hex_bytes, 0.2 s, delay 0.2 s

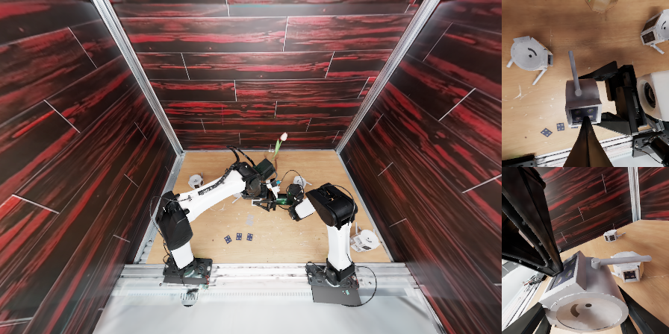R 29 684 350, -100 2 5, 5 40 91, 72. L 24 630 336, 15 96 22, 99 -13 -10, 0. Camera 795, 0 78 63, 100 1 0

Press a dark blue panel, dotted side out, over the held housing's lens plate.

7F680C7FD800800800ABD7FB7ED88C800800800FFF
